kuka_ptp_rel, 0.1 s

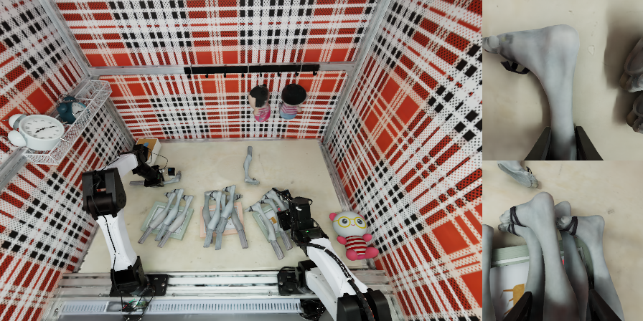R joints 9 49 15 -11 -1 -11, 257 -264 69, 71 12 -70, 28 -95 13, 57. L joints 9 126 94 -51 15 91, 445 327 20, 14 -23 -96, -99 -12 -12, 22. Camera -128 -83 876, 64 1 -77, -1 -100 -2

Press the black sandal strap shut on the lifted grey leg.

R: PTP_REL {A1 0.76, A2 0.18, A3 4.92, A4 -3.93, A5 -4.19, A6 -2.83}
R: GRIP(80.0)
L: PTP_REL {A1 -0.14, A2 -1.13, A3 2.25, A4 -1.55, A5 0.99, A6 0.97}
L: GRIP(2.1)
